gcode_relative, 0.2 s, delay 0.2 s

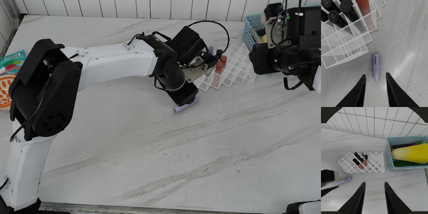R 395 -239 191, 73 18 -66, 24 -97 0, 44. L 357 -57 65, 29 -28 -92, -80 -59 -7, 42. Camera -149 -21 728, 57 4 -82, 6 -100 -1

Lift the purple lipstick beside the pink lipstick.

T2 G91 G1 X1.0 Y-0.9 Z-14.7 A0.0 B0.0 C0.0 S42.9
